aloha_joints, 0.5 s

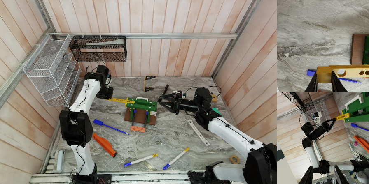R joints 19 74 48 17 -51 103, 313 -63 281, 33 94 -10, -37 3 -93, 37. L joints -8 111 106 -69 -2 3, 429 252 162, 27 -1 -96, -18 -98 -4, 23. Camera -123 71 887, 63 -2 -78, -2 -100 0
[-0.140, 1.931, 1.842, -1.201, -0.029, 0.057, 0.25, 0.326, 1.298, 0.841, 0.290, -0.896, 1.794, 0.39]

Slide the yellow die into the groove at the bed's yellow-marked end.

[-0.317, 1.959, 1.857, -1.206, -0.032, -0.112, 0.00, 0.326, 1.298, 0.841, 0.290, -0.896, 1.794, 0.39]
